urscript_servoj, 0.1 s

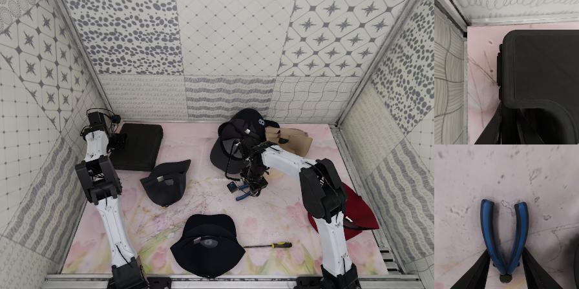R joints 30 127 97 -59 -4 -88, 361 -82 13, -3 8 -100, 89 46 1, 51. L joints 23 153 138 -45 15 23, 593 508 21, 53 -5 -84, -8 -100 1, 17. Camera -109 69 884, 63 -1 -78, 0 -100 1
servoj([0.5271, 2.2131, 1.6872, -1.0261, -0.0771, -1.5283]) # right
rq_move(115) # right
servoj([0.4010, 2.6754, 2.4092, -0.7880, 0.2566, 0.4070]) # left
rq_move(207) # left

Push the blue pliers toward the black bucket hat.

servoj([0.5572, 2.2167, 1.6931, -1.0251, -0.0759, -1.4975]) # right
rq_move(83) # right
servoj([0.4012, 2.6552, 2.3968, -0.7701, 0.2601, 0.4068]) # left
rq_move(249) # left
